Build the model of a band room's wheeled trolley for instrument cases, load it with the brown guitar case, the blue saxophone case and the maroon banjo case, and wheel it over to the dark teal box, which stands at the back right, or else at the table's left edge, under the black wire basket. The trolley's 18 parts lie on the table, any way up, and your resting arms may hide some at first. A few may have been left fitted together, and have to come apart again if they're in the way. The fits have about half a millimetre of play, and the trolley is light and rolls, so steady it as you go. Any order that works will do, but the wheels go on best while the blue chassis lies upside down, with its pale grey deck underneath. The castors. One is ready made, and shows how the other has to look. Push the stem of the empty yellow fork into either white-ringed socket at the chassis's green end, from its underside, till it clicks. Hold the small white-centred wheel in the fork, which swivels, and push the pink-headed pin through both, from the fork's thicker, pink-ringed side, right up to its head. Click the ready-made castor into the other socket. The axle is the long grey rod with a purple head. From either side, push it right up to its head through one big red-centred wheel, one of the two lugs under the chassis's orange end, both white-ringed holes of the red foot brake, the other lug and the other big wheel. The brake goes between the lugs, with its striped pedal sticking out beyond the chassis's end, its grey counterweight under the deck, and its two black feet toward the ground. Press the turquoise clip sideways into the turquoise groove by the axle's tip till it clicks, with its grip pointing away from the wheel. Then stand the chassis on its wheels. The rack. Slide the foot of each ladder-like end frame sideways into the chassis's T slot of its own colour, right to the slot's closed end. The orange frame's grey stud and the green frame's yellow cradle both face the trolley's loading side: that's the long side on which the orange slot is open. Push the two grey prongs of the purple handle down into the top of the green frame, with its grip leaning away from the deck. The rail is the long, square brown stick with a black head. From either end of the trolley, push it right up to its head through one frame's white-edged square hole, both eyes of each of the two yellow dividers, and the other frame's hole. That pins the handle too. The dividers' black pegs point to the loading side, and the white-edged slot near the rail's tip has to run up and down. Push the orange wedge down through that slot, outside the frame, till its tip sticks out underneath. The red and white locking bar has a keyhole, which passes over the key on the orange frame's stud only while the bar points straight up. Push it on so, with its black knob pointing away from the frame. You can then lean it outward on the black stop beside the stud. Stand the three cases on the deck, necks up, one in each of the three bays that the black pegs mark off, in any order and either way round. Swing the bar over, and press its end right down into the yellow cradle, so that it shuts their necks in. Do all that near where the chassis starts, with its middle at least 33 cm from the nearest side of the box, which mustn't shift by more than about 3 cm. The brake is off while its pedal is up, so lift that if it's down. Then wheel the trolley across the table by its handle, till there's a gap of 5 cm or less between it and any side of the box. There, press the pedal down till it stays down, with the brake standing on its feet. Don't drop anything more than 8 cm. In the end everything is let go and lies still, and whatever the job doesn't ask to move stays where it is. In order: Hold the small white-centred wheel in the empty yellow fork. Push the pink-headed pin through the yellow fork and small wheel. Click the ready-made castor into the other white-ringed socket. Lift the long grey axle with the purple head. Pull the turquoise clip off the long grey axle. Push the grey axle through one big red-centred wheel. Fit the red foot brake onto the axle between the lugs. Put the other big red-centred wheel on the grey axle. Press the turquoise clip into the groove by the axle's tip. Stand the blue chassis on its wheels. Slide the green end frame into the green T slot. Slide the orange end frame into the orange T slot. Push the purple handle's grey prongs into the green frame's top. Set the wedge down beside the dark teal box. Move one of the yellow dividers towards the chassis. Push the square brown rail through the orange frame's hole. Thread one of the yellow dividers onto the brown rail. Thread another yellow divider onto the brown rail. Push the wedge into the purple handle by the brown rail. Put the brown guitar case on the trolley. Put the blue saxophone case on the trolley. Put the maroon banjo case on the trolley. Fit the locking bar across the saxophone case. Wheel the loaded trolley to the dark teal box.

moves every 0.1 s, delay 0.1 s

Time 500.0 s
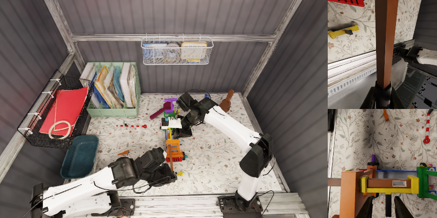C551 R508675345452587493492503600030 L507677295570571504571430505017

R504501507503502498500
R504501507503502498500
R509495504502501496500
R515489500500501495500
